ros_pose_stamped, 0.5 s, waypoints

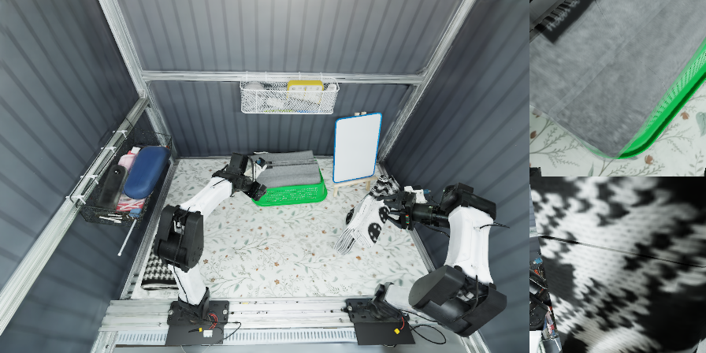R 248 -304 271, 55 67 -50, -33 -37 -87, 50. L 434 115 147, 50 -41 -76, -67 -74 -4, 90. Camera -131 90 864, 65 -1 -76, -1 -100 1
right_pose: {position: {x: 0.2485, y: -0.3036, z: 0.2708}, orientation: {x: -0.813, y: 0.300, z: -0.162, w: 0.473}}
right_gripper: {position: 0.0503}
left_pose: {position: {x: 0.4342, y: 0.1147, z: 0.1470}, orientation: {x: 0.873, y: -0.345, z: 0.327, w: 0.108}}
left_gripper: {position: 0.0898}

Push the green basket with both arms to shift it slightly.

right_pose: {position: {x: 0.2486, y: -0.3032, z: 0.2715}, orientation: {x: -0.813, y: 0.299, z: -0.165, w: 0.471}}
right_gripper: {position: 0.0399}
left_pose: {position: {x: 0.4403, y: 0.1166, z: 0.1130}, orientation: {x: 0.886, y: -0.325, z: 0.308, w: 0.116}}
left_gripper: {position: 0.0900}
